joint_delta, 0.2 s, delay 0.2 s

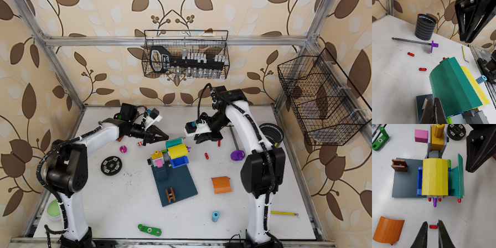R joints 15 118 119 -88 -36 -98, 356 -105 220, -11 58 -80, 92 36 14, 13. L joints -16 116 86 -25 66 32, 400 31 175, -3 -94 -34, -93 -10 34, 0. Camera -112 -78 901, 63 3 -78, 2 -100 -2

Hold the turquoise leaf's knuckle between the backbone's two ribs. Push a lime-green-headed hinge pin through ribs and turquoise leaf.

R501496496504497502499 L495485480515495488500
